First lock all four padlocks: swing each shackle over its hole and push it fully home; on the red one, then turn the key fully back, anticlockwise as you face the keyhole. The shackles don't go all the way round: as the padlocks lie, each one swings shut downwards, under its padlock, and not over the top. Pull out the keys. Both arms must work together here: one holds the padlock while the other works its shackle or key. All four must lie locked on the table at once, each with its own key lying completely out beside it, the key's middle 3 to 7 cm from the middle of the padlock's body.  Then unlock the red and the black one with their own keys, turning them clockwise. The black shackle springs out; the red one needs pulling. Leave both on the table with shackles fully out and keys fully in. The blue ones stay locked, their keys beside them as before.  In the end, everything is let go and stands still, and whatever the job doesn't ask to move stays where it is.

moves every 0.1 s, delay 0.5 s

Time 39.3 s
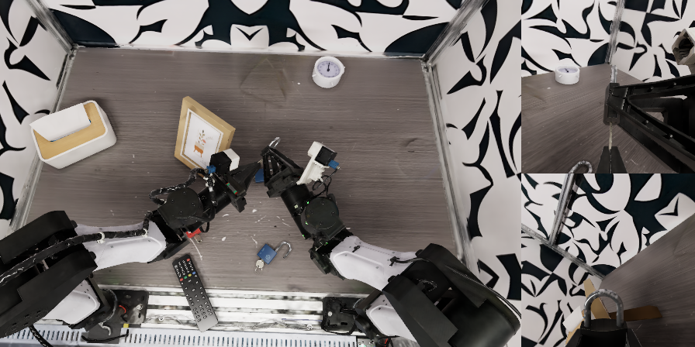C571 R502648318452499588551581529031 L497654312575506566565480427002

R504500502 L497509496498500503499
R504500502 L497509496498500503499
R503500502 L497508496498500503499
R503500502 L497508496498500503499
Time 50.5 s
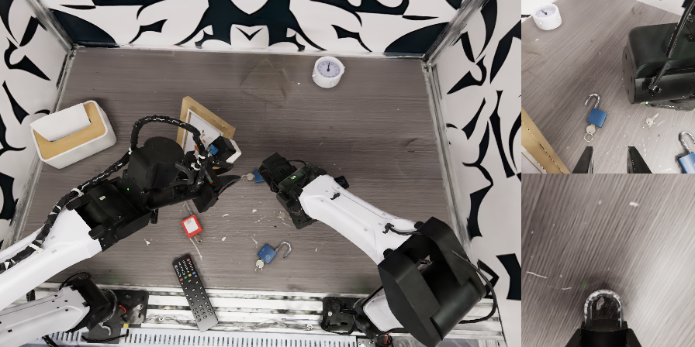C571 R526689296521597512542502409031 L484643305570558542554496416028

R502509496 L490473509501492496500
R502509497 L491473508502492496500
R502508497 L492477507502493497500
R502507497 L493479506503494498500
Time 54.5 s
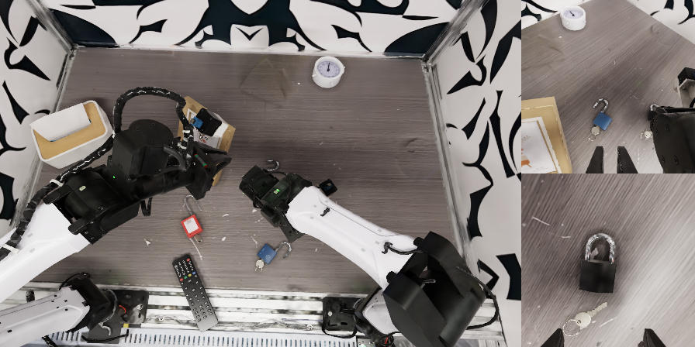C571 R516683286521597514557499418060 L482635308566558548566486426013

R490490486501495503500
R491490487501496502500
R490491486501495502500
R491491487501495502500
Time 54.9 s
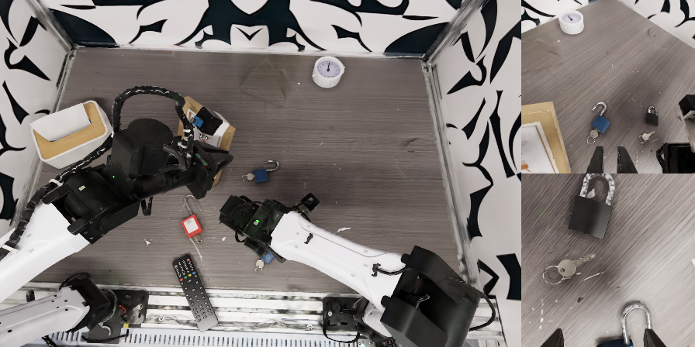C571 R509683275520597517570498429060 L483633308568556548565486425013

R493491491501496502500
R494491492500497502500
R494492493500497502500
R493492493500497502500
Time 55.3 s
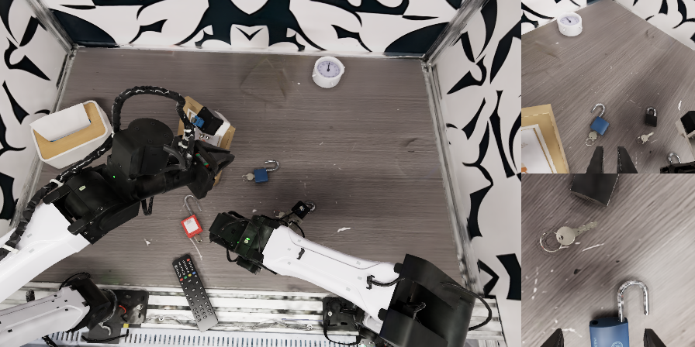C571 R506683271519597518574498432060 L483633308568556548564486425013

R493492492500497502500
R494492494
R495492497
R496492499
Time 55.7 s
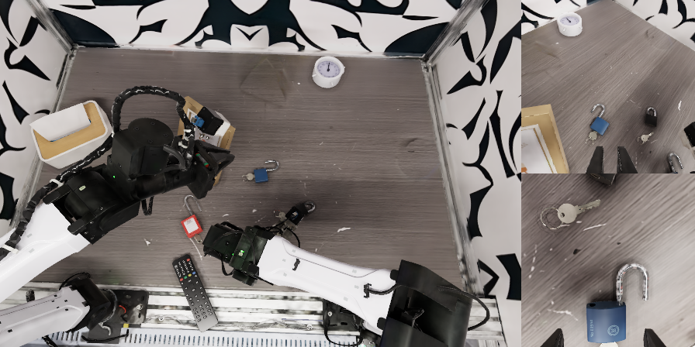C571 R504683268518597519577499436060 L483633308568556548564486425013

R497492500
R497492500
R497492500
R497492500
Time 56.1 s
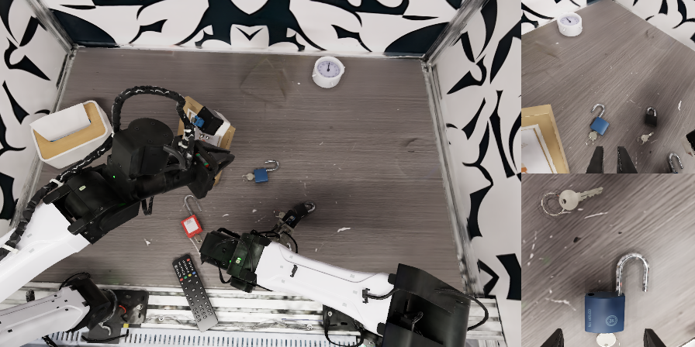C571 R503683267517597519578499438060 L483633308568556548564486425013

R497493500
R498495499
R499496499
R499497499
R499498499
hold
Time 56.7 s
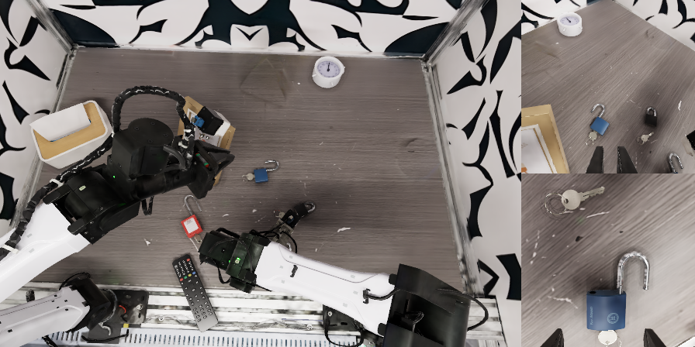C571 R503682267517597519578499438060 L483633308568556548564486425013

hold
hold
R502506500
R505512500500499500500
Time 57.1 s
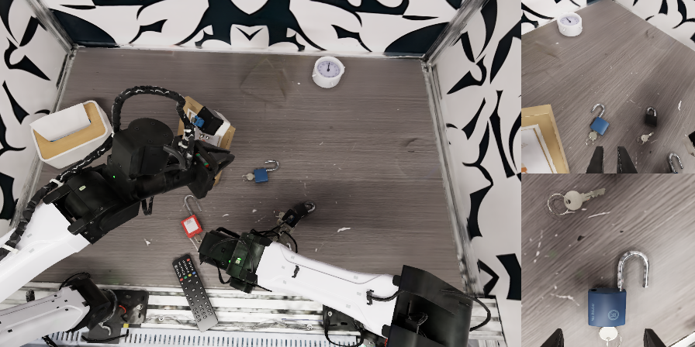C571 R503681267516597519578500438060 L483633308568556548564486425013

R506518500
R506521500
R502518502
R499517503
R499517503
R501518502
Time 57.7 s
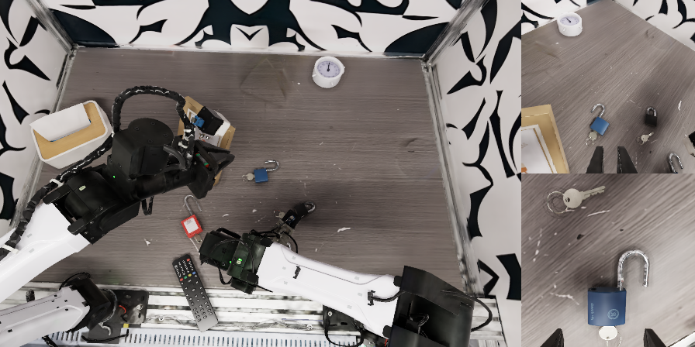C571 R504684266516597519578499438060 L483633308568556548564486425013

R502518502
R503519502
R502520502500498497500
R503520502500498497500
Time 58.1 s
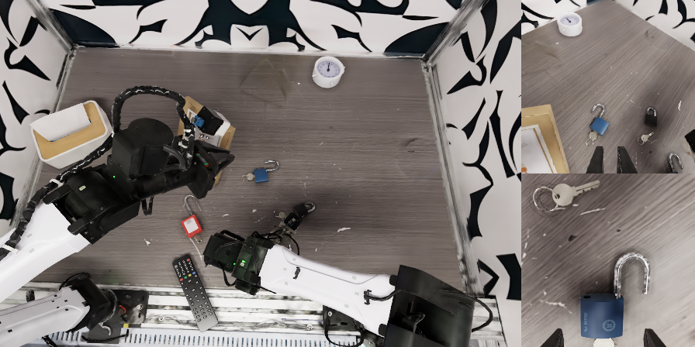C571 R503686266514597520578502438060 L483633308568556548564486425013

R503517502500498497500
R504514502500499497500
R504512502500499497500
R505511502499499497500
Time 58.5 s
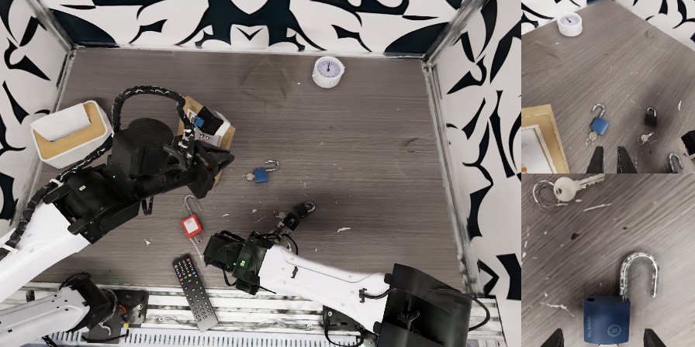C571 R502688266513597520578502438060 L483633308568556548564486425013

R506511501499499497500
R506511501499499497500
R505510500499498497500
R503506501
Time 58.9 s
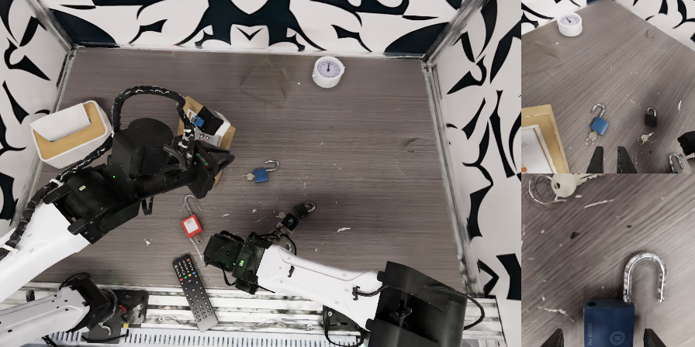C571 R502689267513597520578503438060 L483633308568556548564486425013

R501502502
hold
hold
hold
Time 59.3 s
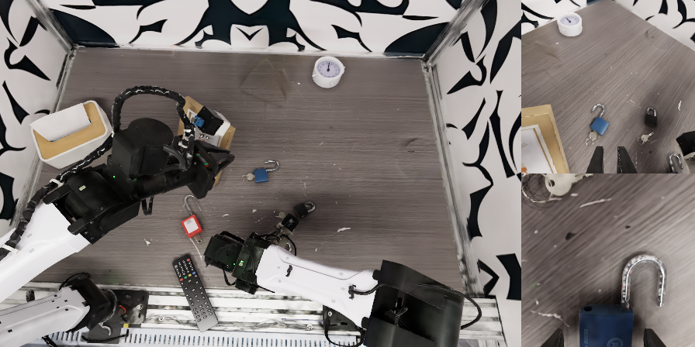C571 R503692266515597520579500439060 L483633308568556548564486425013

hold
R501500500501501500460
R501500500501501500460
R500500500501501500460
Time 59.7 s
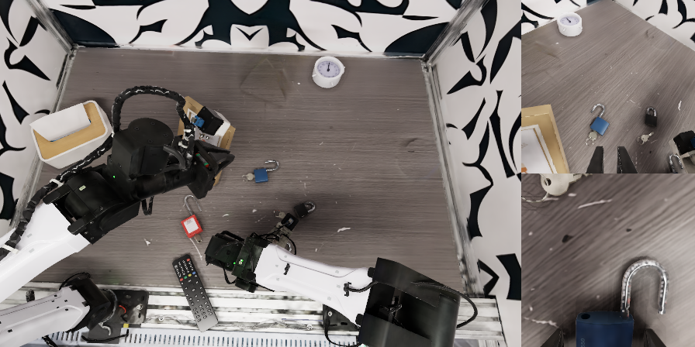C571 R503692267515597520580500439060 L483633308568556548564486425013

R500500500500500500462
R500499500500500500462
R500500500500500500462
R501485500
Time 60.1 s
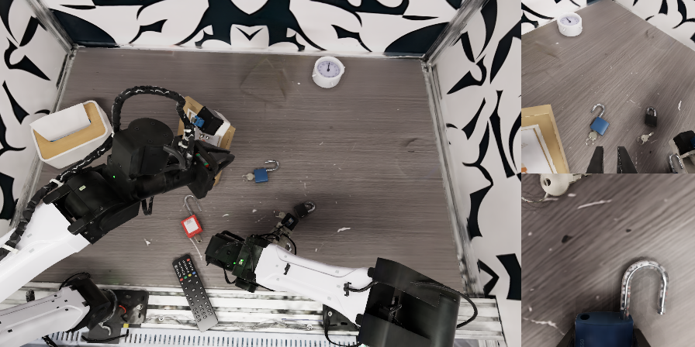C571 R503692267515597520580500439038 L483633308568556548564486425013

R501470500
R501470500
R498462502
R499459502500499503490
R501462504499496504490 L501501500
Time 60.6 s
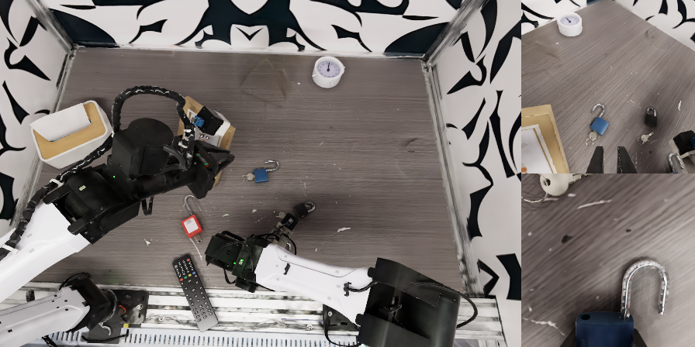C571 R504692266516597519580499439038 L483633308568556548564486425013

R501465506499494506490
R501474508498491507490 L502501501
R498480509497489508490 L503500501
R496483510498487510490 L503500501
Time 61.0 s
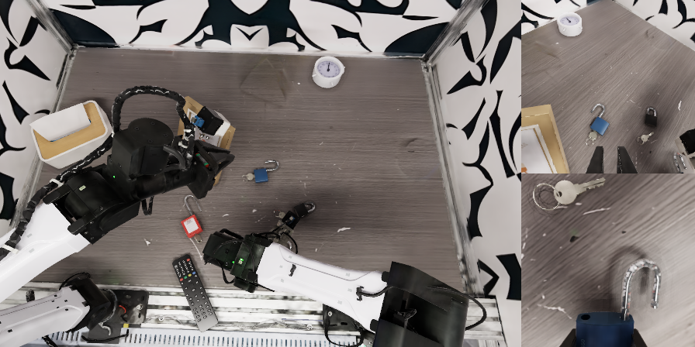C571 R503685267515597519580499439038 L483633308568556548564486425013

R494485510499485511490 L503498500
R493486510500484512490 L504498500
R491486510501484513490 L504498500
R490486511502484514490 L505498500
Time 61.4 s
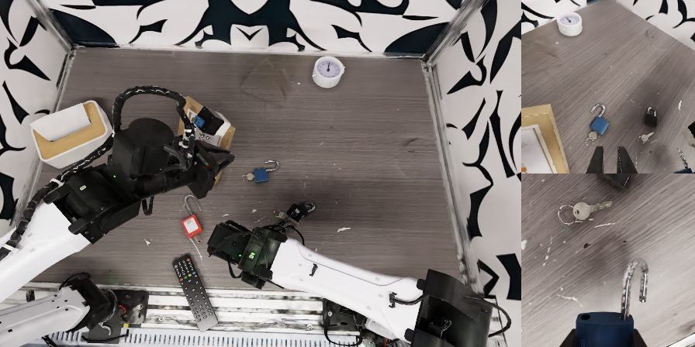C571 R505678270509598519583503444038 L483634309568556547564486425013

R488485512504483514490 L505498500
R487484513505483514490 L505497500
R486484514506482515490 L505498500
R486483515508482515490 L505498500
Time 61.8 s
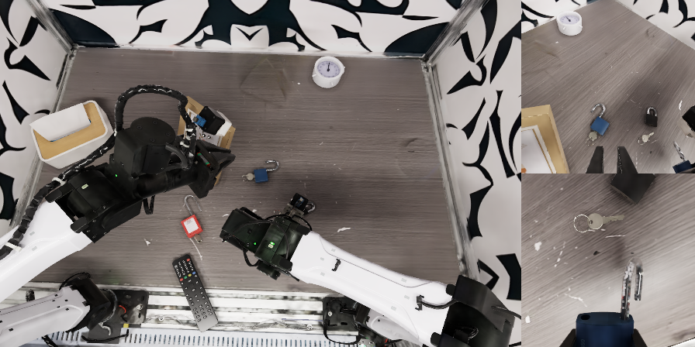C571 R506676273500598518588508453038 L483634309568556547564486425013

R485482515509482515490 L505498500
R483481516510482515490 L505497500500500499500
R482480517511482515490 L505497501
R483480517513482515490 L505497500
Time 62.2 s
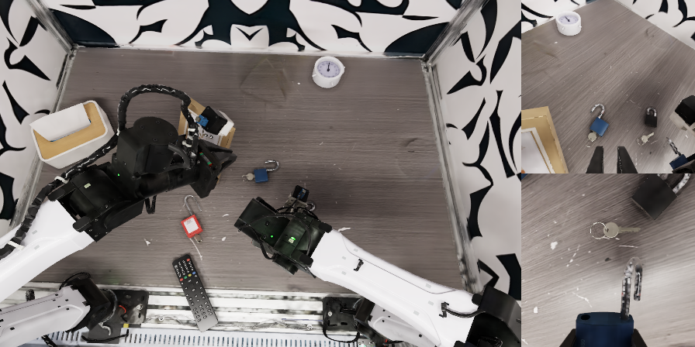C571 R507675276491598519592515464038 L484634309568557547564486424013

R483478518514481515490 L505498499
R482477518516481515490 L506498499
R481475520517481515490 L506498499
R480475520518481515490 L506498500
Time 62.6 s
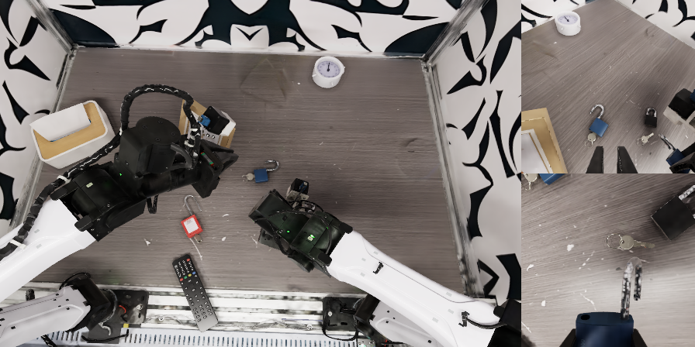C571 R508673279481596522594524477038 L485633309568557547564486424013

R480473521519481515490 L505498500
R480472521520481515490 L505498500501500499500
R480471522522481514490 L505498500
R480469522523481514490 L505498500
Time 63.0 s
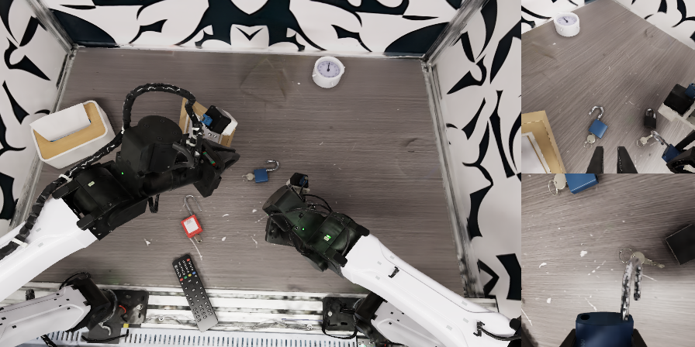C571 R508672282471592527595532495038 L486633309568557547563486424013

R479468523524481514490 L506498501
R479467523525481513490 L506497501
R479465523526481513490 L506496501
R479464523528481513490 L506495501
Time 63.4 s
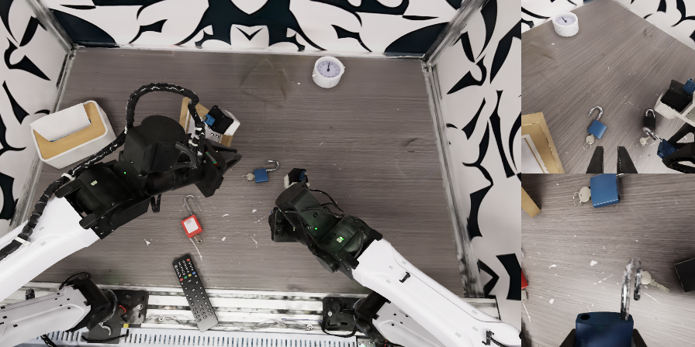C571 R508672286464587532593535510038 L486634309568557546563487424013

R480462524529482512490 L506496501
R480461524530482512490 L506496501
R480459525531482511490 L506497501
R480457525532482511490 L506496501
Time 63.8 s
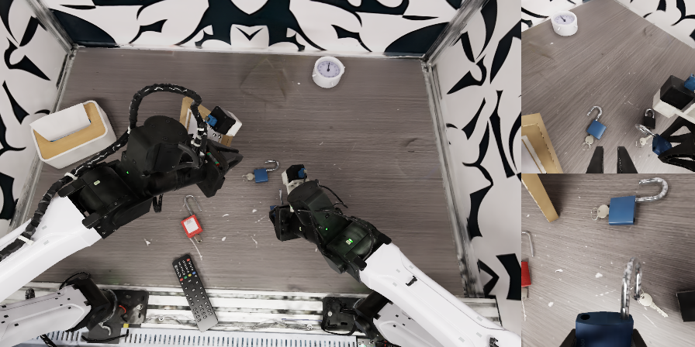C571 R508671289456581538589536527038 L487634309568557546563487424013

R480456524533482511490 L506496501500500498500
R481455524534482510490 L506496501
R481454523535483510490 L506496500
R481452524536483509490 L506497500
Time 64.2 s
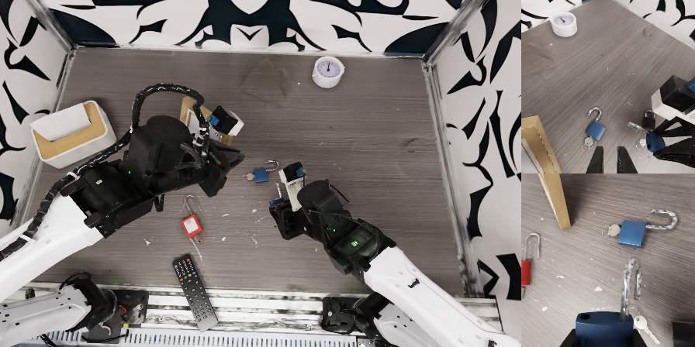C571 R508670294449573545583530546038 L488634309568557546563487423013

R482451524537483508490 L506497499
R482451524538484507490 L506497499
R483453523538484506490 L506497499
R484455521538484505490 L506496500
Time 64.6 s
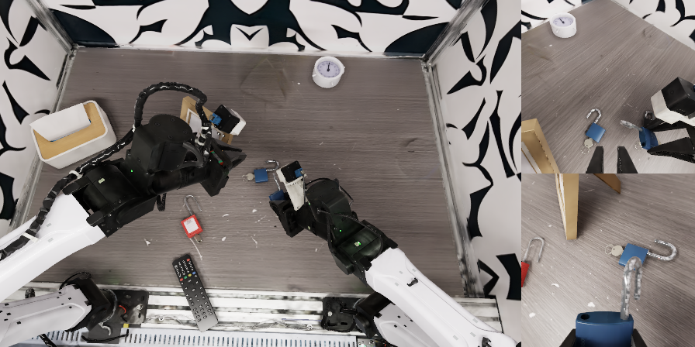C571 R508669297444566550577521560038 L489634310568557546563487423013

R485453521538485505490 L507496500
R485451521539485505490 L507496500
R485449520540485504490 L506497500
R486449519541486504490 L506497501501500499500
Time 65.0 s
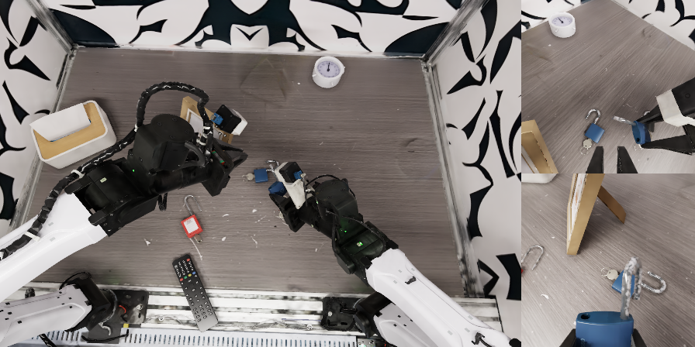C571 R507667302438555556570505571038 L489634310568557546563487423013

R487449518542487503490 L506497501
R487449517542487502490 L506497501
R488448517543488502490 L506497500
R489446517544488501490 L506496500
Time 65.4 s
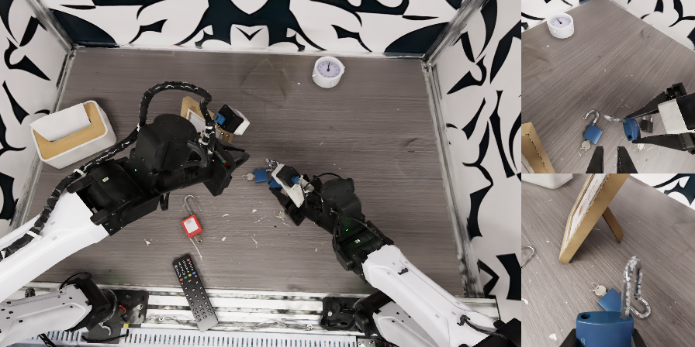C571 R507665306434545560562486577038 L490634309568557545562486423013

R490447515544489501490 L506496501
R490449510536490503490 L505496501
R491449508535491503490 L505497501
R492451507534492502490 L505497500
